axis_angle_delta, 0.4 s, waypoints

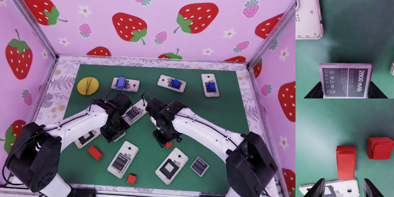R 242 -71 64, -2 -2 -100, 61 -80 0, 56. L 263 147 34, -1 0 -100, 67 -74 -1, 63. Camera 26 -3 805, 48 2 -88, 4 -100 0

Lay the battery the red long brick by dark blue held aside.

right position: 0.0 0.0 0.0; rotation: 0.01 0.24 -0.97 0.1; gripper: 5.6
left position: 0.2 0.1 0.2; rotation: -0.39 -0.26 0.88 1.4; gripper: 4.8
